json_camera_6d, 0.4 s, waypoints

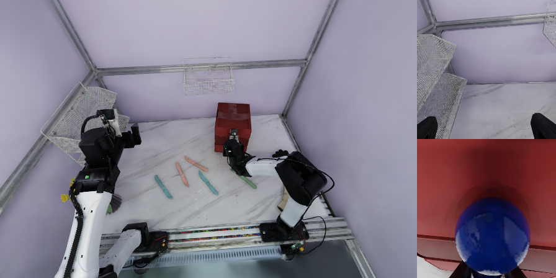R 126 20 908, 2 -46 89, 100 0 -2, 30. L -322 -45 627, -14 -62 77, 99 -7 13, 90. Camera 847, -2 -63 -78
{"right": {"position": [0.126, 0.020, 0.908], "rotation": [-0.009, -0.886, -0.463, 1.000, -0.001, -0.018], "gripper": 0.030}, "left": {"position": [-0.322, -0.045, 0.627], "rotation": [0.022, -0.783, -0.621, 0.989, -0.072, 0.126], "gripper": 0.090}}

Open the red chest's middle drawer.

{"right": {"position": [0.130, 0.036, 0.910], "rotation": [-0.026, -0.902, -0.432, 0.999, -0.011, -0.036], "gripper": 0.000}, "left": {"position": [-0.322, -0.045, 0.627], "rotation": [0.023, -0.782, -0.623, 0.989, -0.072, 0.126], "gripper": 0.090}}
